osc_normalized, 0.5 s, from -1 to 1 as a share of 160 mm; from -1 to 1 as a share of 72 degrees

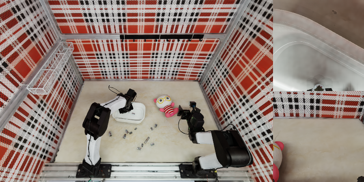R 379 -305 116, 97 -6 -22, -5 -100 4, 87. L 405 146 31, 30 14 -94, 38 -92 -2, 11. Camera -114 51 886, 64 0 -77, 0 -100 0

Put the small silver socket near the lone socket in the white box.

[0.000, 0.000, 0.000, 0.000, 0.000, 0.000, -1.00, -0.004, -0.001, 0.017, 0.000, 0.000, 0.000, 0.44]
